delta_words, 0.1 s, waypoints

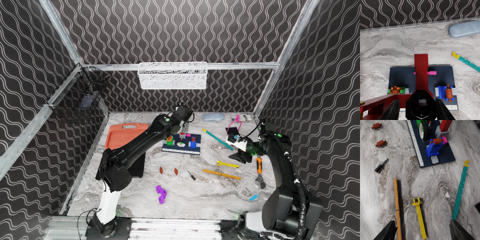R 242 672 381, -57 75 35, 39 -13 91, 65. L -17 642 530, 8 73 68, 99 2 -14, 46. Camera 870, -2 75 66, 100 3 0

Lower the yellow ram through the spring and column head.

R down 40 away 10 tipnear 6 ccw 2 tipright 12 close 10 L up 15 tipaway 1 tipright 1 open 1
